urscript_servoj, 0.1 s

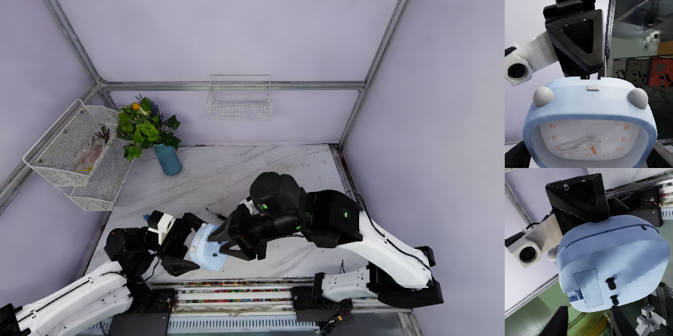R joints 70 72 102 -64 -20 101, 50 6 424, -7 84 -53, -39 -52 -77, 33. L joints -44 43 23 54 58 -33, 63 53 368, -24 -92 29, -96 28 8, 90. Camera -119 -59 882, 63 -2 -77, -2 -100 0
servoj([1.2296, 1.2523, 1.7847, -1.1226, -0.3432, 1.7655]) # right
rq_move(163) # right
servoj([-0.7649, 0.7481, 0.3928, 0.9464, 1.0066, -0.5835]) # left
rq_move(3) # left

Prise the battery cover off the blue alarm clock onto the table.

servoj([1.2231, 1.2787, 1.7838, -1.1227, -0.3648, 1.7674]) # right
rq_move(60) # left
